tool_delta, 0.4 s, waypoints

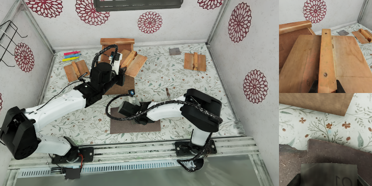R -46 815 408, -20 76 62, 96 2 28, 63. L -93 611 521, 41 34 84, 90 0 -44, 19. Camera 861, -2 85 53, 100 2 0

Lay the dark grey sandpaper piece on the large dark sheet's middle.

R493499507499499499494 L477502501498491503481
